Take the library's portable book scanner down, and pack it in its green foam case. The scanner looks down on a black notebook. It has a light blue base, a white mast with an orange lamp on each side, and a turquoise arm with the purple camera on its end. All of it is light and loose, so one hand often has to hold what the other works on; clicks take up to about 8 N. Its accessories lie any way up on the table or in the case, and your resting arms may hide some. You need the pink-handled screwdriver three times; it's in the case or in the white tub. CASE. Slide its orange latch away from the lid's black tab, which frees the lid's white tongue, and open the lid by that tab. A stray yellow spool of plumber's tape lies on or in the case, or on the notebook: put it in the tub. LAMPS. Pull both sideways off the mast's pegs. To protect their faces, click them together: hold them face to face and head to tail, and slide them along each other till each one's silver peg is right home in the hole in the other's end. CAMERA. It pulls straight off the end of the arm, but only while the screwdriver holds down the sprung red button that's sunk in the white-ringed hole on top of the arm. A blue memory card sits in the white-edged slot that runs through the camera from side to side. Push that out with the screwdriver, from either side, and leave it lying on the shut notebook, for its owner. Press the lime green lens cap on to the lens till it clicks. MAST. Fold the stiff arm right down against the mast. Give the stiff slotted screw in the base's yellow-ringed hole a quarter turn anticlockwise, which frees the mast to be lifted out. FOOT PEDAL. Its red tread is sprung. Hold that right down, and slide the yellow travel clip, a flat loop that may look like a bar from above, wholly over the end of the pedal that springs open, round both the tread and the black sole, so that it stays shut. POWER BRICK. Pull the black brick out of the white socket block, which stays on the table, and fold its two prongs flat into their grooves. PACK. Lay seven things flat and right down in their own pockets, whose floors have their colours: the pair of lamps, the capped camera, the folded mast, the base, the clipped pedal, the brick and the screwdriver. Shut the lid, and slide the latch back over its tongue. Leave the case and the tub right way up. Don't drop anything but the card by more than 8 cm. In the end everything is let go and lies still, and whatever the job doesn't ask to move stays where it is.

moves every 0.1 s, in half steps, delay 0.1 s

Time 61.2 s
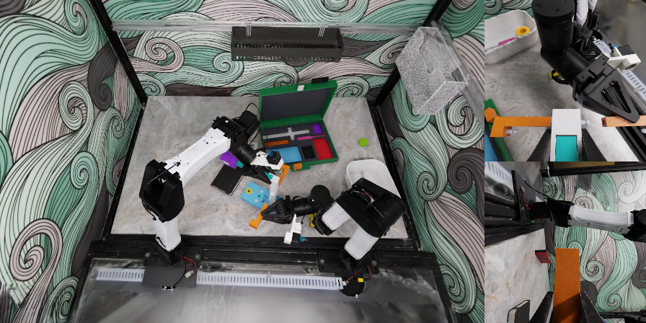C560 R512703320402500480499400505024 L521686344567563459449499414024

R491440461465526488490
R490446469456532484490
R493474483445540476490
R497496493439544469490
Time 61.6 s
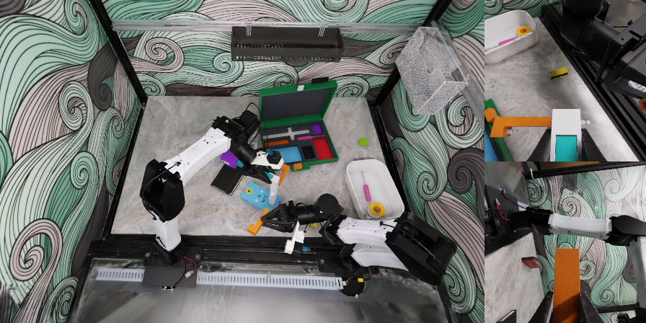C560 R511688310401495486503401513024 L521686344567562459449499414024

R502504502439546467490
R508498509444548470490
R515498515448552471490
R523500516452552472490
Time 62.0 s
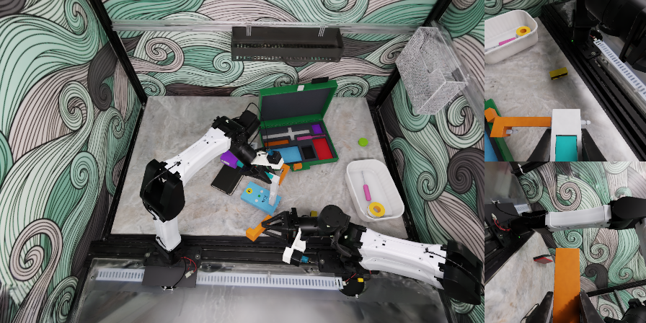C560 R511683304400503502498407537024 L521686344567562459449499414024

R532502518457554476490
R539498521459556479490
R545496522462556483490
R549492525465558486490
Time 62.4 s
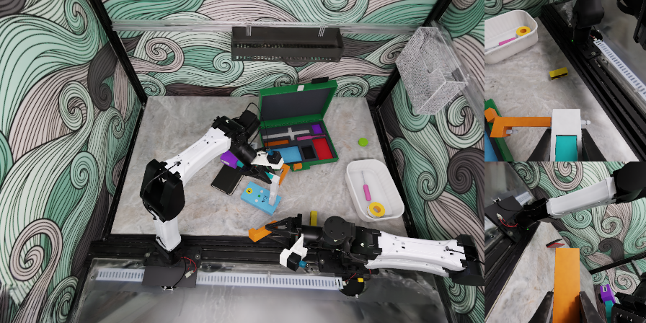C560 R514682302403516519497417556024 L521686344567562459449499414024

R556492530467560488490
R561494533470560489490
R568494538472562493490
R570496540473562497490
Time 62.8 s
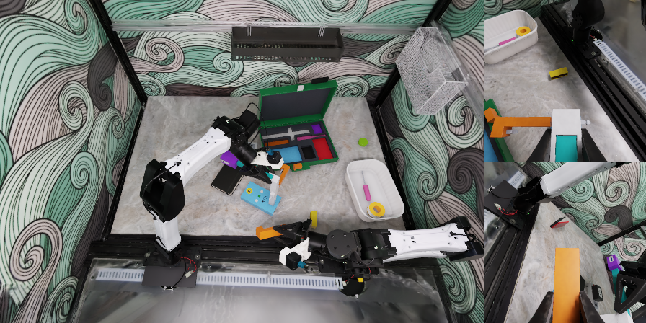C560 R520683301411529536504427568024 L521686344567562459449499414024

R575500541475564499490
R577506543477564498490
R577510545478564500490
R580512548480562502490
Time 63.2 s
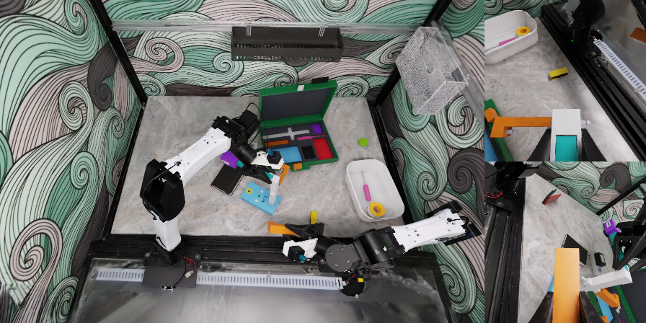C560 R528685303424538553519436574024 L521686344567562459449499414024

R581516550480562504490
R581518550483560505490
R579522552485560507490
R577524555488560510490
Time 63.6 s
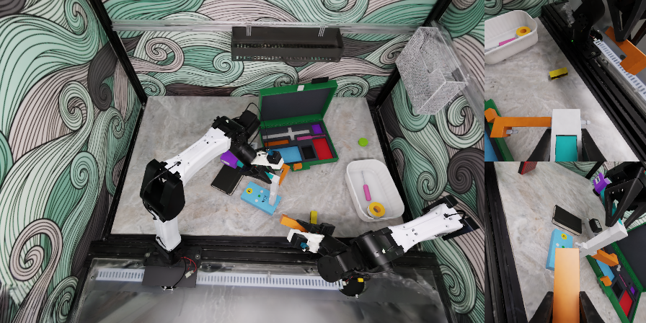C560 R538690309442546567539443573024 L521686344567562459449499414024

R573526555488560512490
R572530558490560512490
R568538559492558512490
R561542556492554512490
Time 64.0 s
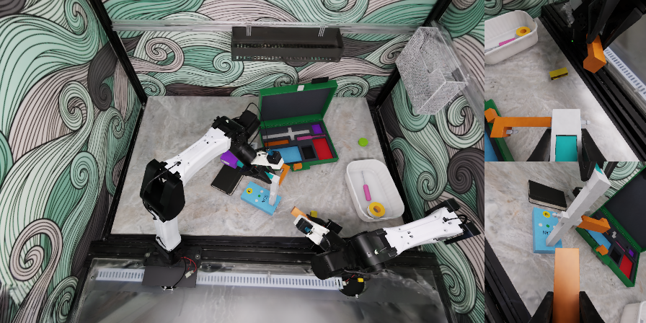C560 R546696315460550577561452563024 L521686344567562459449499414024

R549542554492550514490
R536542550489548518490
R521544549488544523490
R511546547489542527490
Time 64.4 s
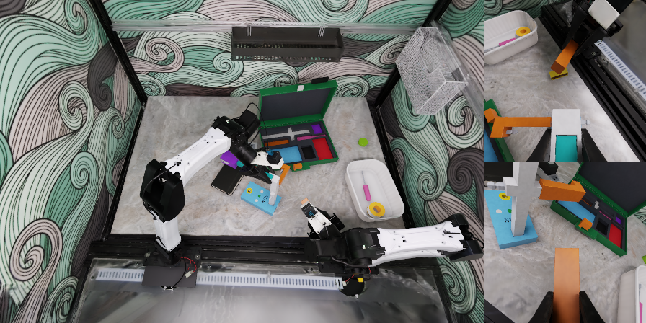C560 R555704324482552583579458544024 L521686344567562459449499414024

R499546547489538527490
R487546549491536528490
R473544552492534532490
R461542554493532538490
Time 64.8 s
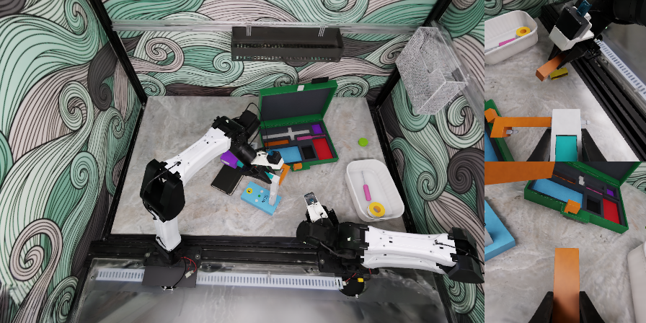C560 R557713332497556583592468525024 L521686344567562459449499414024

R445538555494532544490
R435534557497532547490
R447516540499522541490
R446508539503520540490
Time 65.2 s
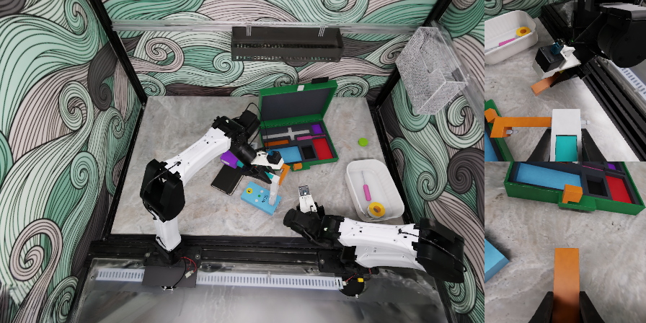C560 R553724339506561579597479509024 L521686344567562459449499414024

R448502538505518538490
R452510537502518532490
R463506531503514526490
R471502522504508522490
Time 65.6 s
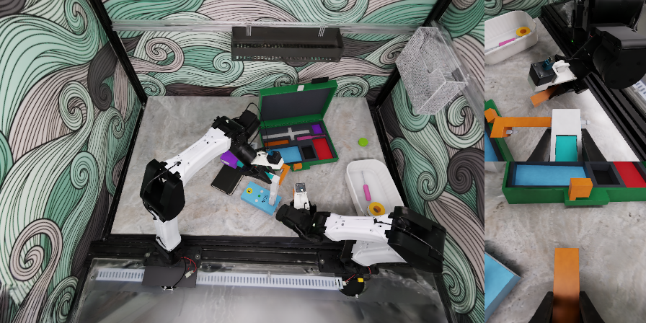C560 R548728343505563578600491501024 L521686344567562459449499414024

R479502516505504515490
R486506513504504511490
R494512509501502506490
R499514506
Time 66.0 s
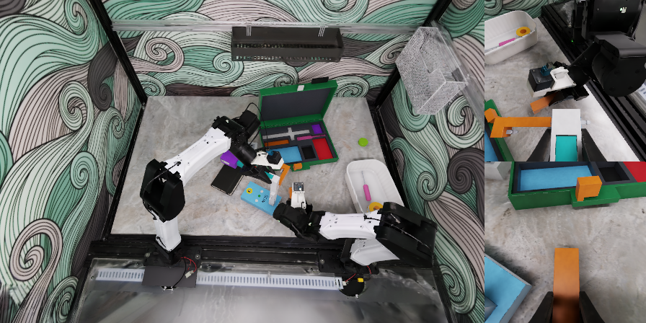C560 R545730345502562579600498498024 L521686344567562459449499414024

R501514504
R499514504
R498512502
R500508502
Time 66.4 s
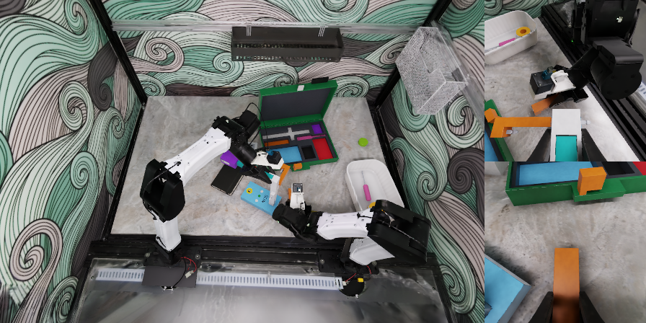C560 R544733345502562579600499498024 L521686344567562459449499414024

R503502504
R505500503
R505500503
R505500503
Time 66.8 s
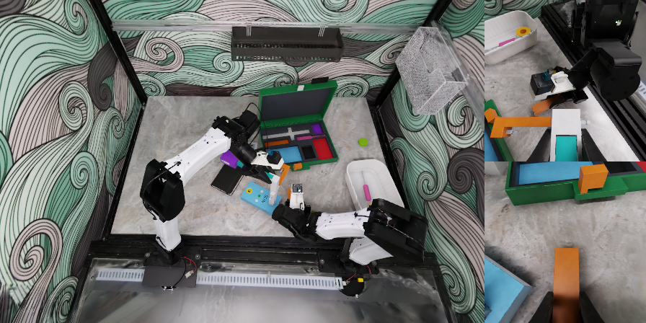C560 R544733345502562579600500498024 L521686344567562459449499414024

R507500503
R504500501
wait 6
R502500500500498500522
R502500500500498500522
R500500500500498500515
R496496501
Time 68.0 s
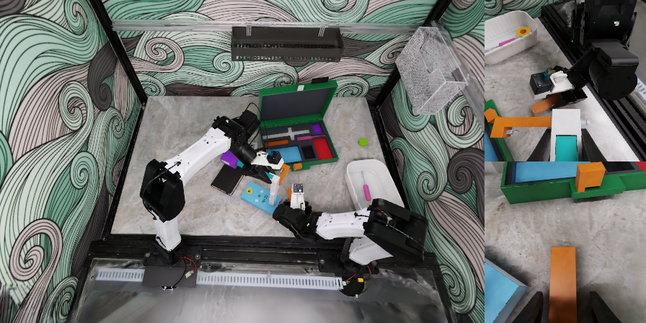C560 R545734345503562578600499498044 L521686344567562459449499414024

R494496501
R494496501
R496472478500502502500
R497450454500506502500
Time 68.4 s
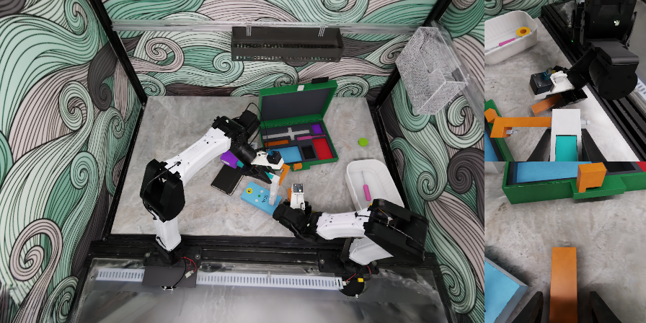C560 R545733345502562578600499498044 L521686344567562459449499414024

R501422459499522504500
R512408475499540504500
R531422490503552507500
R540440486506554509500
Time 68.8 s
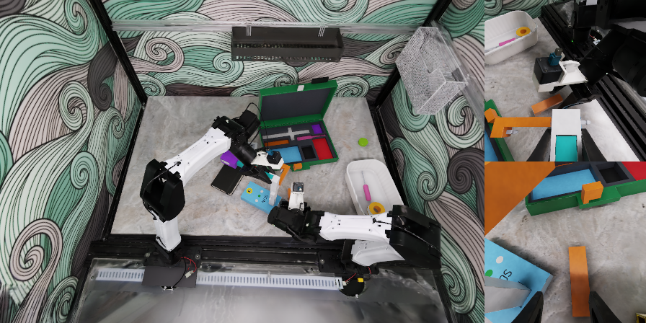C560 R540721341502563578599509491044 L521686344567562459449499414024

R544464484510548512500
R534472487518544519500
R525478491523538526505
R515480493528534531505
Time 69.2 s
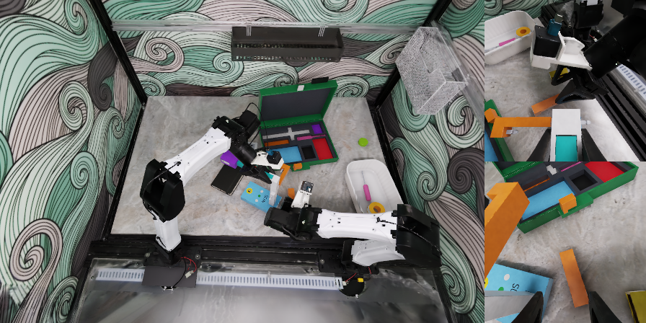C560 R542715339512562578593520470045 L521686344567562459449499414024

R508482499529530537500
R506486501532526539500
R504490501532522541500
R500488502535518544500
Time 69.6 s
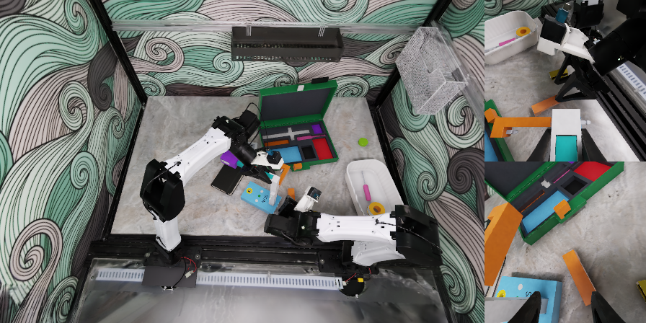C560 R542714338511555582583540462049 L521686344567562459449499414024

R493480505535516548500
R491478508534514551500
R489474508534512551500
R487474508534510551500
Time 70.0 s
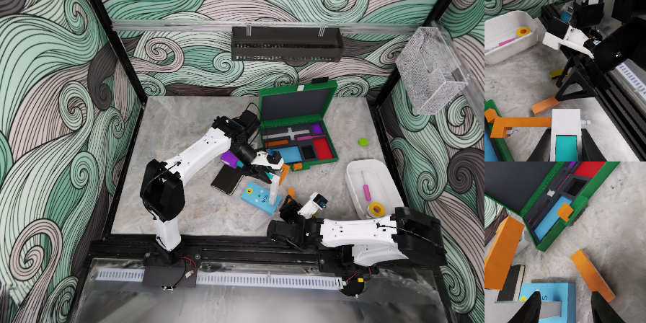C560 R542714338505547588569563463049 L521686344567562459449499414024

R485472509532508553500
R485470509532508553500
R484466511531506555500
R484462513531506555500
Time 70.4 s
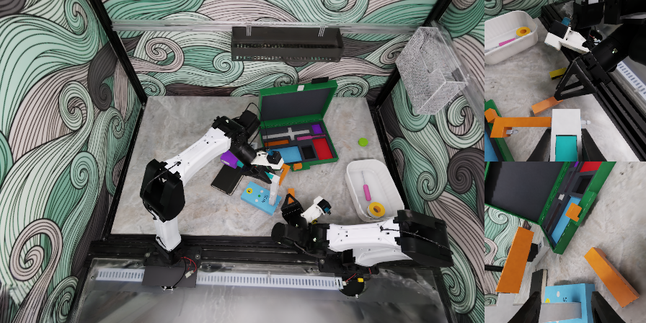C560 R541713339497536593550582471049 L521686344567562459449499414024

R482458513528504554500
R481454516528504554500
R481450516529504556500
R481452516527502556500
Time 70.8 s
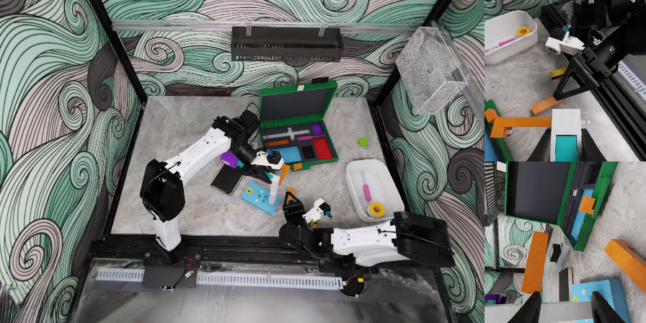C560 R538710340488523597527595481049 L521686344567562459449499414024

R486458523521502545500
R487460527516502534500
R487466527511500524500
R486478521507498515500
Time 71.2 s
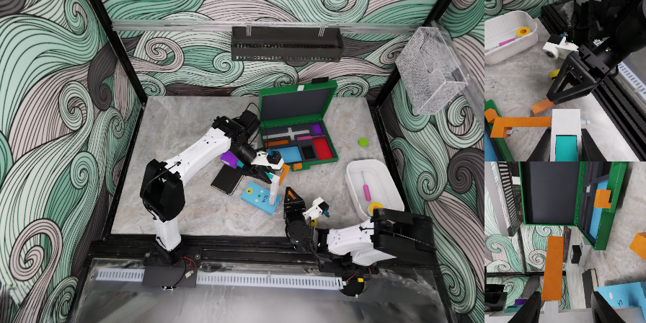C560 R537706344487511599507599490049 L521686344567562459449499414024

R487488519506496509500
R485494517505496505500
R485496517503494506500
R485494515503494506500
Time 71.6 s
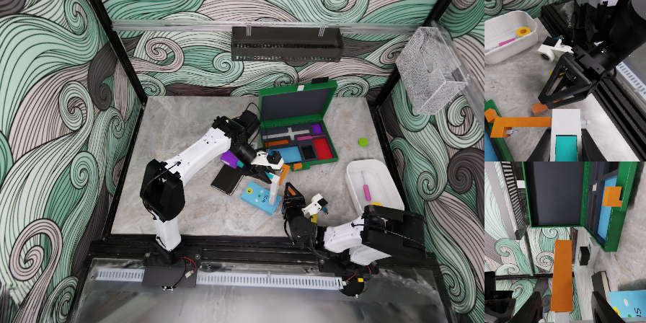C560 R536704347487508599502600492049 L521686344567562459449499414024

R486496511503494504500
R487500505
R488500502
R490500502
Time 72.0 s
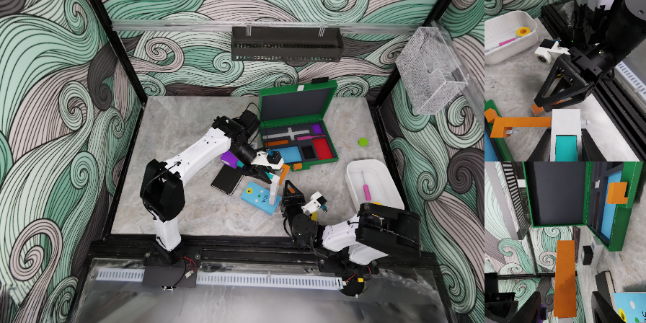C560 R535704348486506599499600493049 L521686344567562459449499414024

R490502502
R492504501
R492502501
R494500501
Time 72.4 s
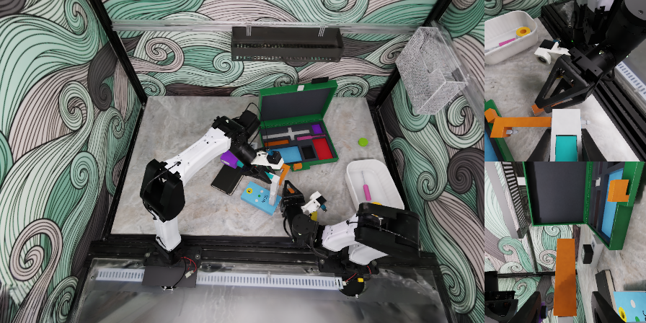C560 R535704348485506599500600493049 L521686344567562459449499414024

R496498501
hold
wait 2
R498500513
R498502523
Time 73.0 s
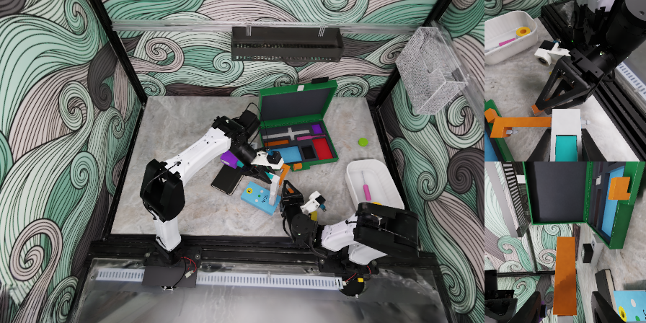C560 R534704348484506599500600494049 L521686344567562459449499414024

R497502529
R495500517
R492496514
R492496512
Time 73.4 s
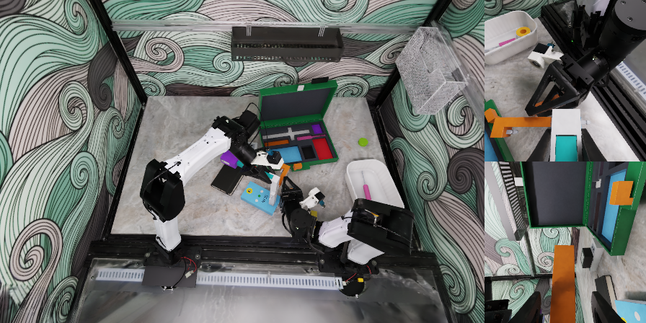C560 R535704352486507599501600493049 L521686344567562459449499414024

R495498515
R495500517
R495500517
R496498511
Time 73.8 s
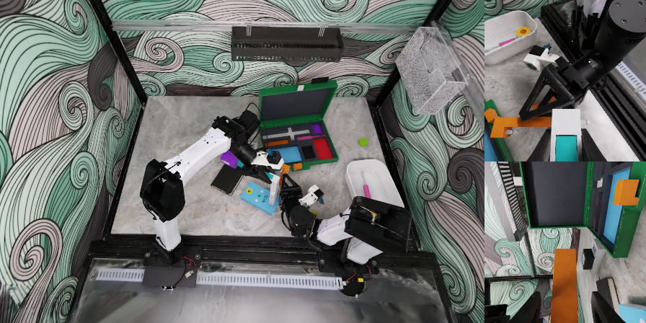C560 R534704355486507599500600493049 L521686344567562459449499414024

R495498505
R496498501
hold
hold
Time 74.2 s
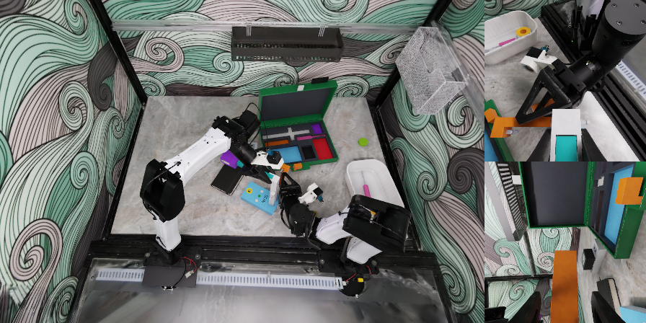C560 R534704356485507599500600493049 L521686344567562459449499414024

hold
R500498500500502500463
R500500500500502500463
R500500500500502500480
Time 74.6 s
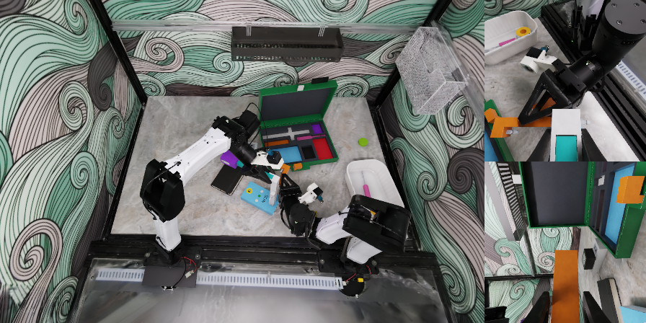C560 R534704356485507599500600493028 L521686344567562459449499414024

R500500500498500500489
R502500500498500500489
R502500500498500500489
hold
hold
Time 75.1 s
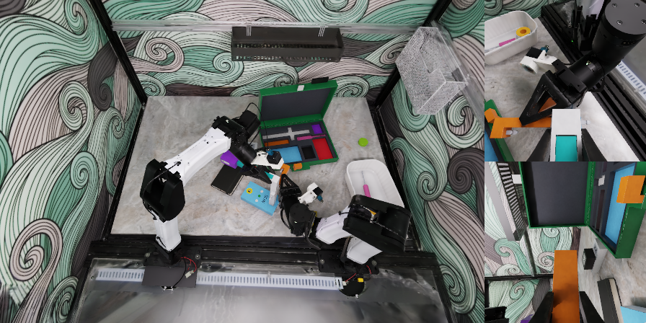C560 R534704356485507599500600493024 L521686344567562459449499414024

hold
hold
hold
hold
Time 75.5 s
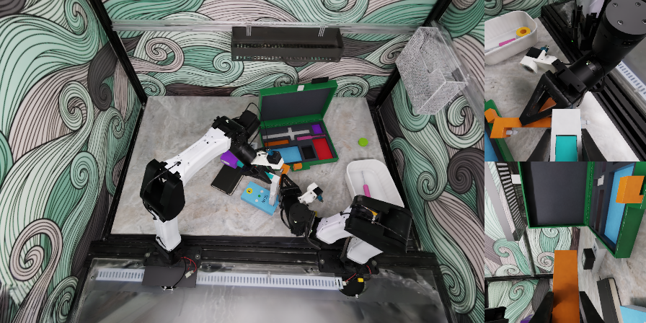C560 R534704356485507599500600492024 L521686344567562459449499414024

hold
R500498500504500497490
R500496502507500497490
R503496506511500494490
R506494509511500494490
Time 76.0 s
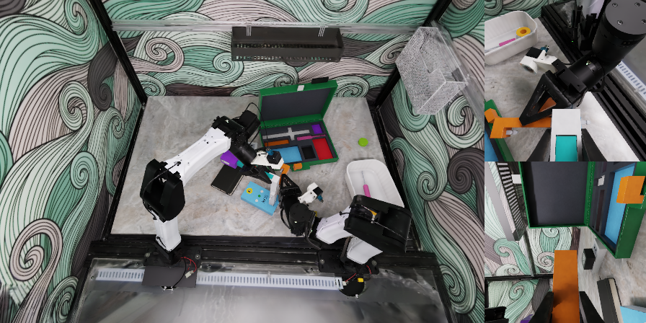C560 R534704356485507599501600493024 L521686345567562459449499414024

R511494514509502494490
R515496517507502495490
R519496523507504495490 L497502494
R521498527507504495490 L497502493
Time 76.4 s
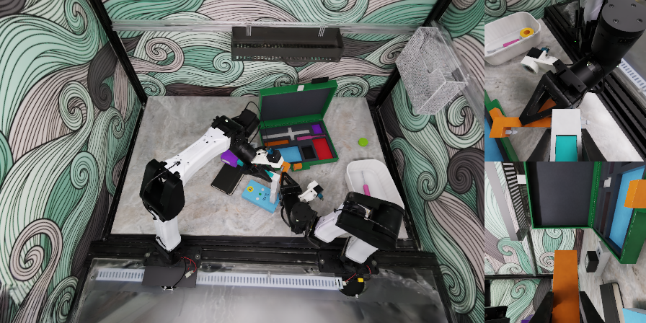C560 R534703358485503599501600497024 L522686346568562461450501414024

R521500527507506495490 L496502489497502505490
R520500521505506495490 L495504483493502505490
R519500517505506493490 L493502483493502505490
R510498512503502495490 L495502493494500503490
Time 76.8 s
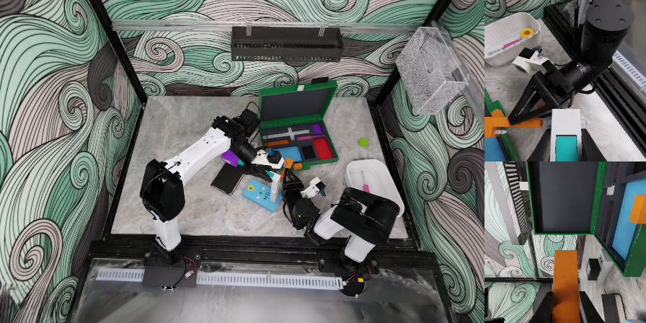C560 R537703362487501599502600499024 L522686345567562460448502415024

R507498513505502495490 L494502501
R507498515506502497490 L497502505
R505496513506500497490 L497502507
R500492510 L499502506
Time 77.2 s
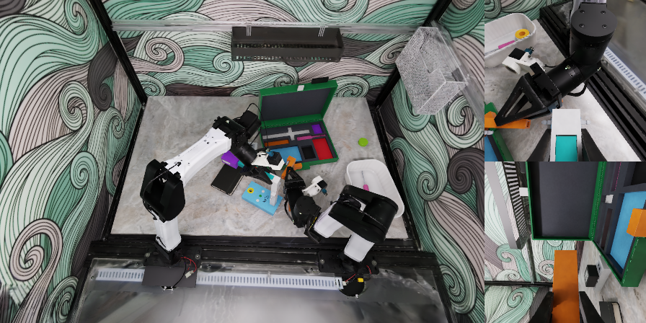C560 R540704364490502599505600499024 L522686344567562459447500415024

R497488505 L499502504
R494490503
R494492503
R494492503
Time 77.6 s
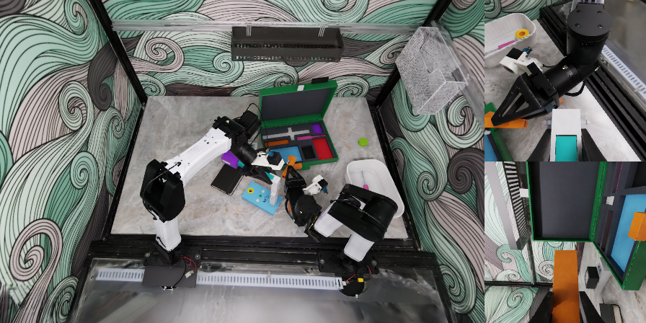C560 R540704365489501599505600499024 L522686344567562459447500415024

R494492501
R496494501
R498496500
R498496500
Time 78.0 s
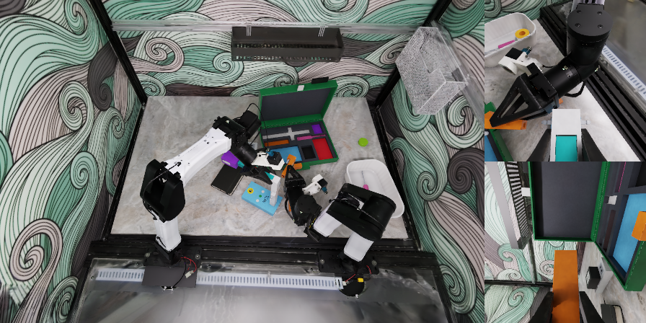C560 R540704365489500599505600501024 L522686344567562459447500415024

R498496500
R500494500
R500496500
R500496500
R500496500
R500496500
R500496500
R500496500
R507486517491490508490
R513476536483480515490
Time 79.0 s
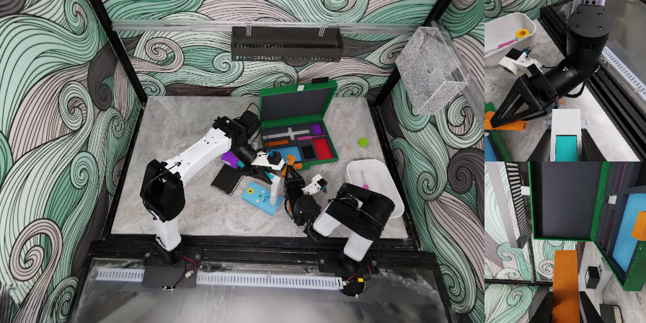C560 R539704366488500599506600501024 L522686344567562459448500415024

R517472550473472517490
R505492550462462515490
R492528546450454507490
R487548541444450504490
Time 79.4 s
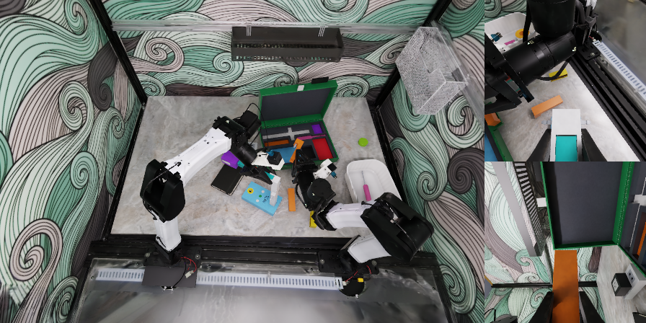C560 R546690375481498598491600501024 L522686344567562459448500415024

R487548537442448507490
R486536533443448511490
R487524529444448515490
R489516527446448518490
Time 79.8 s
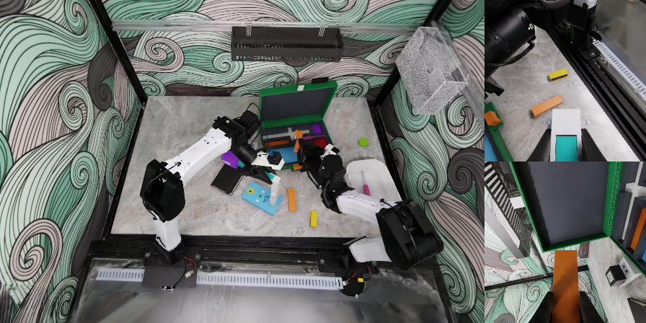C560 R549690386463514592488597481024 L522686344567562459448500415024

R490518524445450520490
R492528522442450519490
R493528520441452519490 L500494502500494502490
R495520517443452521490 L501486504500490502490
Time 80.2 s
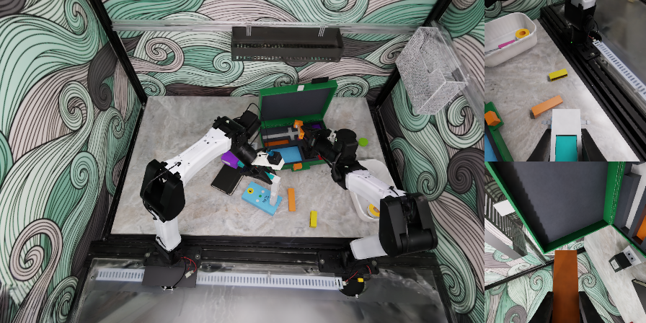C560 R551686396444523580485592463024 L522686344567562459448500415024

R497512515443454523490 L501486508500476502490
R498508513443454523490 L500488510500464500490
R500508510443456523490 L500486512502456500490
R501506508443456523490 L503486518500452500490
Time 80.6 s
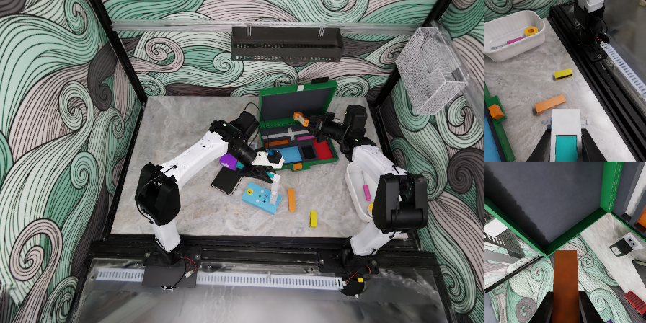C560 R554683406428530563486582445024 L521686345571562466457499410024

R496514489452466517490 L509488525502450500490
R490522469462476513490 L514488530504448499490
R486526456469484510490 L514486534506448499490
R487520464475490507490 L514486534508446499490
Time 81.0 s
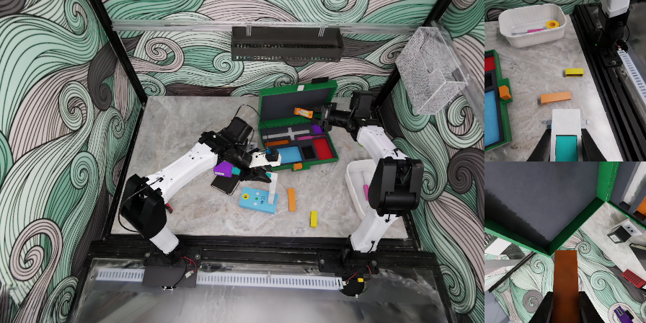C560 R556681410419532549489574433024 L520686346576563481479495402024

R491518471478494504490 L513486536507446497490
R493516475480496504490 L509486539510444498490
R494512479484496503490 L508486543508442499490
R495508483488498502490 L506486544510442498490
